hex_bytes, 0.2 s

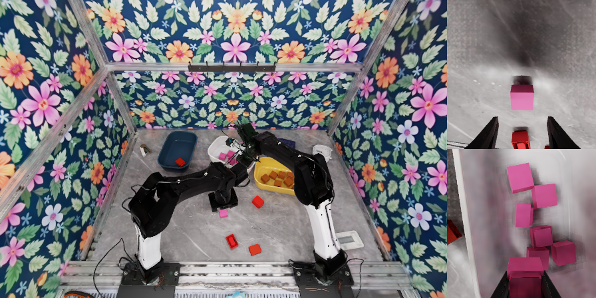R 92 796 613, -21 92 33, 59 -15 80, 31. L 0 808 379, 1 100 0, 96 -1 29, 56. Camera 875, 0 76 65, 100 0 0

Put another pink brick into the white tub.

7EC7FA837800800800FFF800800800800800800694
